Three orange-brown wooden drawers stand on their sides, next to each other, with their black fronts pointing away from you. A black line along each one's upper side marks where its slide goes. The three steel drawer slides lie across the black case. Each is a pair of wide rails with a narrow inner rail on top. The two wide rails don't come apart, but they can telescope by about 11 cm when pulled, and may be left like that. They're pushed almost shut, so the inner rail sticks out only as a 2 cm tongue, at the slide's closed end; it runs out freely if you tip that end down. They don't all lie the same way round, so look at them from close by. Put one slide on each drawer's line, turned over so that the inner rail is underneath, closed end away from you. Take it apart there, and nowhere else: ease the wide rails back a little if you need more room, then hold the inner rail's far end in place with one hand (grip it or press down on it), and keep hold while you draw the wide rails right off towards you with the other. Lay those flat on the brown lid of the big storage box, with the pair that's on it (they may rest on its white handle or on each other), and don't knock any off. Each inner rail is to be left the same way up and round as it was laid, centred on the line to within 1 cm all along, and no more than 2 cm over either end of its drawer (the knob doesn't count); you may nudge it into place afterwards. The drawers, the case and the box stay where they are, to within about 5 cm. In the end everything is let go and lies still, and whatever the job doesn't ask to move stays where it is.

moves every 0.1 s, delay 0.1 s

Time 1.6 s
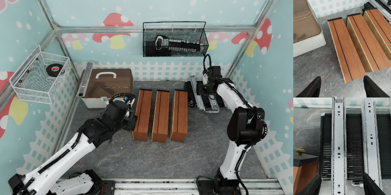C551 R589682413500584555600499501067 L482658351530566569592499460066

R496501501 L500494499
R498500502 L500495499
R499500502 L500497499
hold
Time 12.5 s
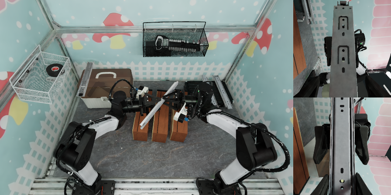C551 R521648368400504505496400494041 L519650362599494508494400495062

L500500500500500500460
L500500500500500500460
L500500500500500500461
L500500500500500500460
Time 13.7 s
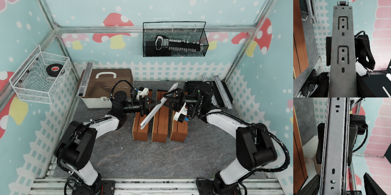C551 R521648368400503505496400493069 L519652362600496508496400498040

R519502499498505500500 L499492498503500499490
R535501500497510500500 L499492498503500499490
R548495502497514500500 L499492498
R552497509489518499500 L499494499
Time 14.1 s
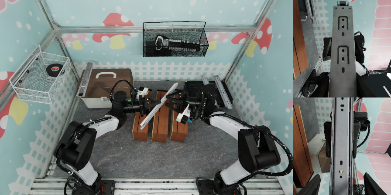C551 R530650368401504514495400496069 L519651362600495508495400496040

R549502517480520499500 L500497499
R542510524471520499460 L505501503504497505490
R538516528465521499460 L509505505508495511490
R536515530463521499460 L518509511514490521490
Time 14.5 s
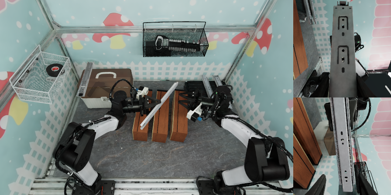C551 R545651374406510533496402518031 L520651362600498509499400492040

R535512531464522499469 L523514515519485530490
R533516532463522499479 L525522518520482538490
R531522533460523499500 L523533519519480543490
R527527534459523499500 L519541521516479547490
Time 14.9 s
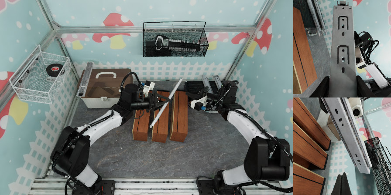C551 R555652384415524547502412547000 L530649365595520525527408471040

R524527534459523499500 L517546524515478548490
R520528534460524499500 L516550527513477550490
R518529534460524499500 L514553528512476551490
R514530534460524500500 L511550527511476552490
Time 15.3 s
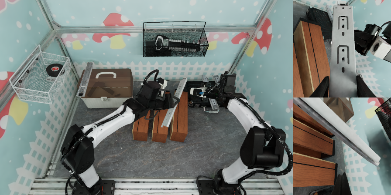C551 R560656394425540552512431571000 L540653369577546544562430465040

R511529534460524500500 L508544526511476552490
R505530533460524500500 L505546525509477552490
R501531532460524499500 L501552523507477552490
R494533525466520499500 L489564516502482542490
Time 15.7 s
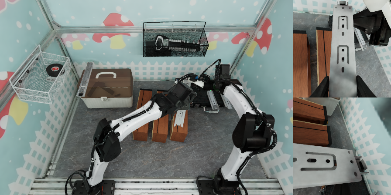C551 R564663410439561551534462586000 L553661377538566565592472474040

R488535519472515500500 L478576507496487533490
R480530509481509501500 L474577495491493524490
R477522507489505501500 L482567496492495516490
R478516507495502501500 L490554498494497510490
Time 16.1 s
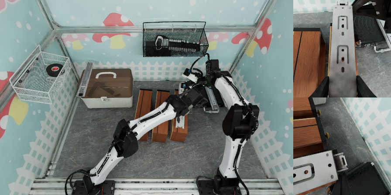C551 R560673416445572543544481588000 L548677378517574565598494482040

R480513510 L494540500496497506490
R484512513 L497527502498497504490
R487510513 L497522502499497503490
R491505511 L495522501498497504490
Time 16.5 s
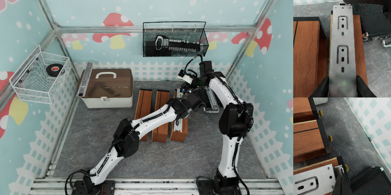C551 R555677417446573541545485588000 L548681378516575564598495482040

R493501509 L494523501498497505490
R495500508 L494521500498497505490
R495500507 L494521500498497505490
R495500506 L494521500498497505490
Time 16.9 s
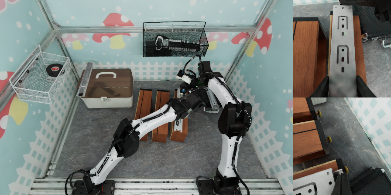C551 R555677417446573541546484588000 L549682378516575564598495482040

R495500506 L494519500498497505490
R495501505 L494512500499498504490
R497501503 L495503501
R499501501 L496498500
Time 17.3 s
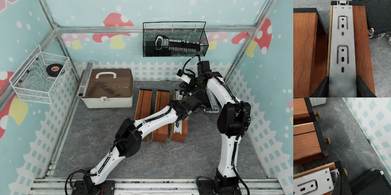C551 R554677419445573542545483588000 L548688378512577563599498484040

L496498500
L497498500
L498498499
L498498499
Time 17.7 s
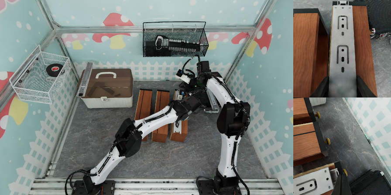C551 R554677419445572542545483588000 L547688378511577563599499484040

L499497500
L499498500
L500497499
L500498499
L499498499
L500498499
L500498499
L500498500
L499498500
L500498499
L500498499
L500498499
R498504500 L500498500
R497508500 L499498500
R496516500 L500498500
R495526499 L500498499
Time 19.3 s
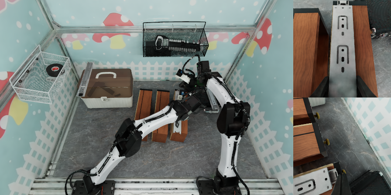C551 R554678420445572543545482587000 L547688378511577563599499484040

R495528497 L500498499
R496524498 L500498499
R497515499
R498510499
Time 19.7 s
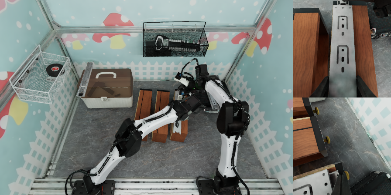C551 R553683419445572543545482588000 L547688378510577563599499484040

R498509498
R498510497
R499515493495501499500
R501519490493501497500
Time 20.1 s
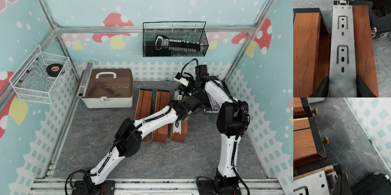C551 R553683420445571544545481587000 L547687378510577563599500484040

R505528485488502495500
R508537479484503493500
R510542476482503492500
R510545474480503492500
R510544475481503492500
R510544475481503492500
R510544475481503492500 L501499497499499499490
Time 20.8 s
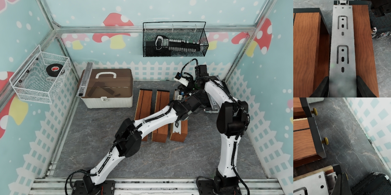C551 R553683420445571544545481587000 L547687378510577563599500484040

R510544475481503492500 L500498494
R510544475481503492500 L498496482498498498490
R510544475481503493500 L496495470498497497490
R510544475481503493500 L494496459499497498490
R510544475481503493500 L493497455500497498490
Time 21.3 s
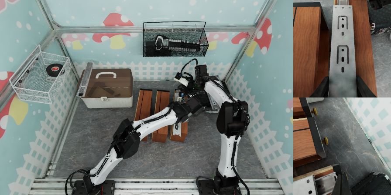C551 R553683420445571544545481587000 L545686370511579561599498484040

R510544475481503493500 L493499456501497499490
R510544475481503493500 L492501457502496499490
R510544475481503493500 L492502459502496500490
R510544475481503493500 L491503458502496500490
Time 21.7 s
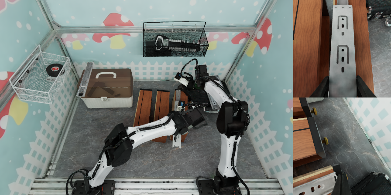C551 R553683420445571544546481587000 L543685355512579560599497484040

R510544475481503493500 L490504458502496500490
R510544475481503493500 L489504457502496501490
R510544475481503493500 L488505457502496501490
R510544475481503493500 L487506458502496502490
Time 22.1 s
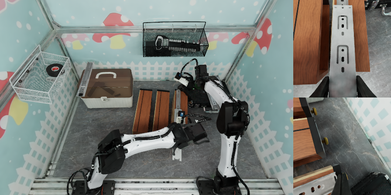C551 R553683420445571544546481587000 L542684340513579560599496485040

R510544475481503493500 L485507457502496503490
R510544475481503493500 L485507457502496503490
R510544475481503493500 L485507456502496504490
R510544475481503493500 L484508457503497504490
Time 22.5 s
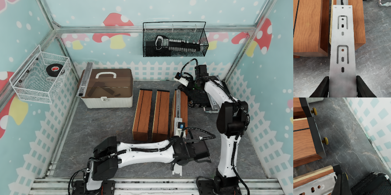C551 R553683420446571544546481587000 L540684323514579560599494485040

R510544475481503493500 L487508464503499504490
R510544475481503493500 L489508472503500505490
R510544475481503493500 L492506486503499505490
R510544475481503493500 L492505497503498504490
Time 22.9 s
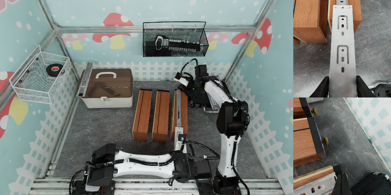C551 R553683420446571544546481587000 L539684312515579559598494483040

R510544475481503493500 L493505503503498504490
R510544475481503493500 L493505504503498504490
R510544475481503493500 L493505504503499505490
R510544475481503493500 L493504504503499505490
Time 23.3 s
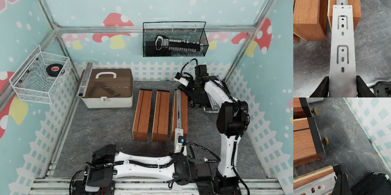C551 R553683420446571544546481587000 L539685311515579559598493483040

R510544475481503493500 L494504504503499505490
R510544475481502493500 L495504504503499504490
R510544475481502493500 L497504504503499503490
R510544475481502493500 L498504503503499502490
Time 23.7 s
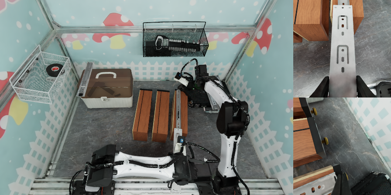C551 R553683420446571544546481587000 L538685311513579560599496484040

R510544475481502493500 L499504503
R510544475481502493500 L500505502
R510544475481502493500 L500505501
R510544475481502493500 L500505500
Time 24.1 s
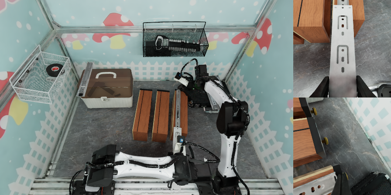C551 R553683420446571544546481587000 L537684312512578562599497485040

R510544475482502493500 L500503499
R510544475482502493500
R510544475481502493500
R510544475481502493500
R510544475482502493500 L499501497
R510544475482502493500 L498502494500499500490
R510544475482502493500 L496501489
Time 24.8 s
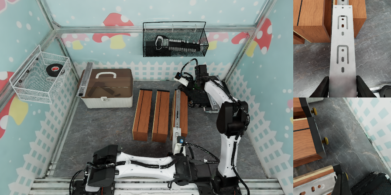C551 R553683420446571544546481587000 L537686312511578562599498485040

R510544475481502493500 L495500485500498500490
R510544475481502493500 L491499480501498501490
R510544475482502493500 L487498478502498503490
R510544475482502493500 L478482481507499503490
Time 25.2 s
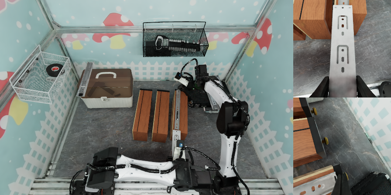C551 R553683420446571544546482587000 L536686307511577563599497486040

R510544475482502493500 L469465487511499503490
R508537478484502494500 L462450496513500502490
R507531480485502495500 L457436503513501499490
R505518485489501496500 L450440522509501498490
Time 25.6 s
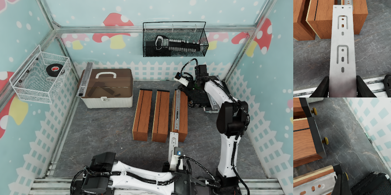C551 R553683420446571544546482587000 L528677302510570571599501485040

R502505489493500498500 L444451536504501499490
R502490491496499499500 L438465548501500503490
R502475494499499501500 L439470554500500504490
R512455492500501501500 L443473553500502504490
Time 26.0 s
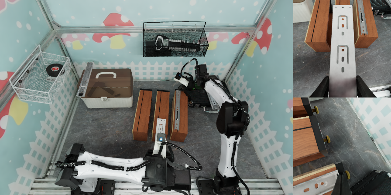C551 R553683418446574541546484587000 L509663316509567574599499489040

R522440490501503501500 L446474550499504504490
R539450492499513502540 L450474548498506502490
R555465496497523503540 L455475547497507501490
R564483501495531504540 L460475549498509499490
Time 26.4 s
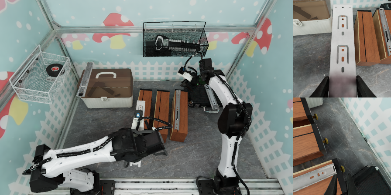C551 R558672419448573545551484584026 L490655332502566575600503495040

R564496506494535504528 L466475552499510497490
R562504511495537504519 L470477559501511495490
R562503515497538504506 L475477564502511494490
R563500516499539504500 L481479571504511493490
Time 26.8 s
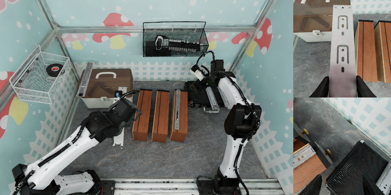C551 R579676421464576554580494560065 L466651353493569572600505504040

R565499518500539504500 L486478577505511493490
R566504518499539503500 L491478582506512492490
R567510518498539503500 L492478585507511492490
R558514516498534503500 L491477586509510492490
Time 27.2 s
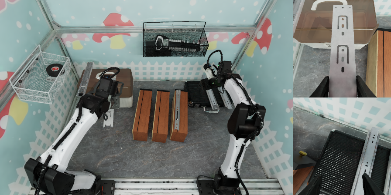C551 R595677425481577561595498532065 L454653373490574567599506508040

R549513515498529502500 L490477586509509492490
R532503510500519501500 L493482582510508492490
R520493509502512500500 L496487578510507493490
R512490505503506499500 L504497560509507493490
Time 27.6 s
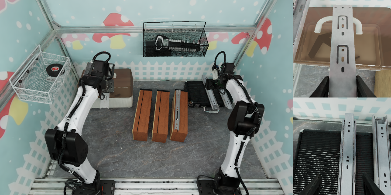C551 R607684428495579561600502506065 L444657400489576564599505511040

R510491504503504499500 L510503546509507493490
R509493503502503499500 L512500527508507493490
R509493503502503498500 L513497516507507494490
R509493503502502498500 L512495511506507494490
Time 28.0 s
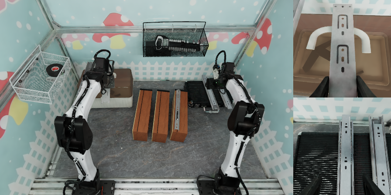C551 R607683428496579561600502504065 L443662408490576564599504511040

R507494502 L512495510505507494490
R504497502 L512494508505507495490
R501499501 L511494508504507495490
L512494508504507495490
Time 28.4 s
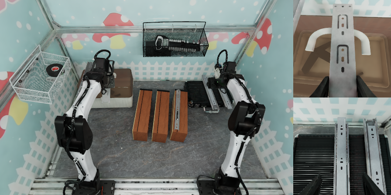C551 R610681429499578562600500502065 L443662408490575565599504511040

L511494507504507495490
L511494507504507495490
L510495507504505495490
L508495505503504496490
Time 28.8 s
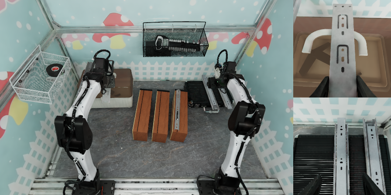C551 R610681429499578563600500502065 L445662409494575566600502507040

L505494504503502498490
L502495503
L500495502
L499496501
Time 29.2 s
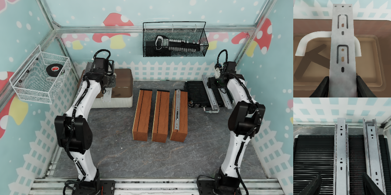C551 R610681429499578563600500502065 L446662410498574567600499504040

L499497501
L499497500
L499498500
L499498500
L499498500
L499498500
L499498500
L499498500
L499498500
hold
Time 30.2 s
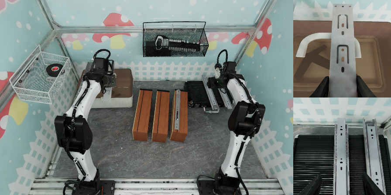C551 R610681429499578563600500502065 L446661410497573568600499505040

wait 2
R500506506
R500513512
R499525523
R499536529
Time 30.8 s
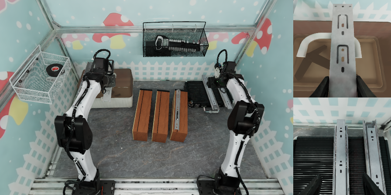C551 R610683431499578563600500502065 L446661410497573568600499505040

R499539524
R498536515
R496524506
R496516504
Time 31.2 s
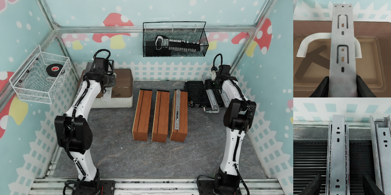C551 R611695439499578562600500502065 L446661410497573568600499505040

R496513501
R496511499
R496510498
R496510497
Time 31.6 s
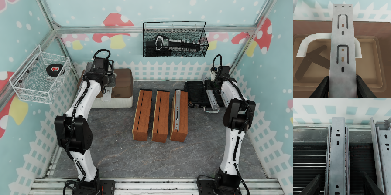C551 R611696440499577564600500502065 L446661410497573568600499505040

R497509497
R498505498
R500504499
R501504498
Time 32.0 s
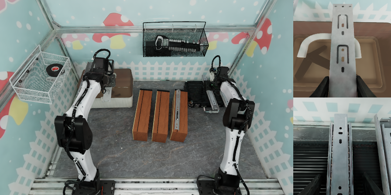C551 R610698439499577563600500502065 L446661411497573568600499505040

R501503499
R500502499
R500502499
R500502499
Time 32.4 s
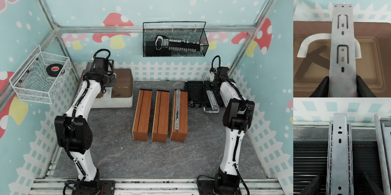C551 R610698439499577563600500502065 L446661411497573568600499505040

R500502499
R500502499
R500502499
R500502499
R500502499
R500502499
R500502499
R500502499
hold
R500502499
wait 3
R500501499499500500460 L500500500500500500518
R500501499499500500460 L500500500500500500518
R501501499500500500460 L500500500500500500517
R501501499499500500460 L500504498
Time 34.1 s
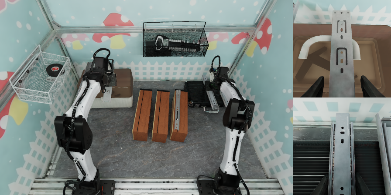C551 R609698439498577563600501502041 L446659412497571570600499505057

R501501499499500500460 L500508496
R501501499500500500460 L500509496497500500500
R500491497 L500503491497500500500
R499482495501500501490 L500497485497500500500
R496461493504500502490 L502487473497501500500
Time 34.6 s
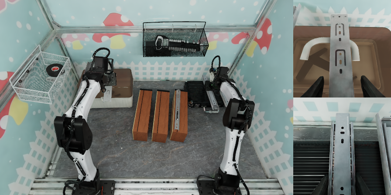C551 R609698439498577563600501502041 L446658411497571570600499505057

R494440490508500503490 L505479463497502500500
R487423473509500505490 L515482450498505500500
R482407458512500507490 L525490441497508500500
R475397446513500510490 L534501436496512500515
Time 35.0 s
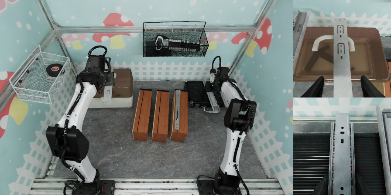C551 R608696432497581559600503501041 L448649400499569572600498503057

R470389445517500512490 L536504437497513500515
R458389449518500519490 L538507439497513496508
R447397450517499526490 L540508440497513491500
R433405460516499535490 L542509448496511479500
